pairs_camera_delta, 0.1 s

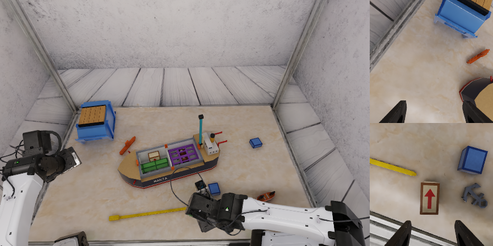R 85 326 749, -10 35 93, 91 -34 22, 58. L -426 148 758, -14 15 98, 84 -51 20, 69. Camera 865, -1 -66 -75

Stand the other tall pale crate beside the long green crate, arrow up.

R: position x=-5 y=-2 z=+0 rotation rx=+1.9 ry=-1.7 rz=+4.9 grip=+1 | L: position x=+0 y=+0 z=+0 rotation rx=+0.1 ry=+0.0 rz=+0.0 grip=+1
